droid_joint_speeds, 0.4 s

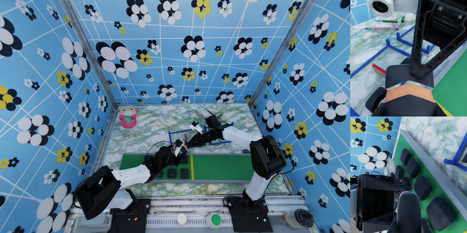R joints 24 104 67 -30 -63 11, 288 -18 145, -18 89 -41, 33 -34 -88, 24. L joints -46 76 25 30 -1 0, 262 27 129, 63 -66 -40, -72 -69 0, 52. Camera -112 64 893, 63 0 -77, -1 -100 -1

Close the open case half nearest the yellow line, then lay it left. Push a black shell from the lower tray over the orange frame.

[0.00, -0.01, -0.01, 0.01, 0.00, 0.01, 0.88, -0.02, 0.09, 0.00, 0.19, -0.04, -0.01, 0.59]
